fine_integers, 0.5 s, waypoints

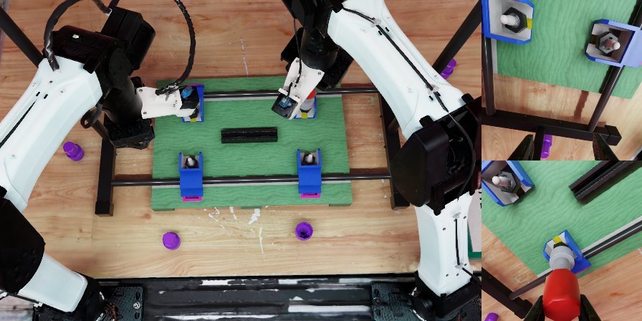R 375 -104 141, 1 0 -100, 56 83 0, 30. L 294 201 133, 0 0 -100, -97 -23 0, 49. Camera -7 3 846, 32 3 -95, -1 -100 -3
37542,-10411,14050,9236,29961,10,2995,29400,20128,13282,-24601,19488,35,4901

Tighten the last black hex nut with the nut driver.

37397,-10554,14251,9227,29932,54,1788,29398,20126,13284,-24598,19488,31,4988
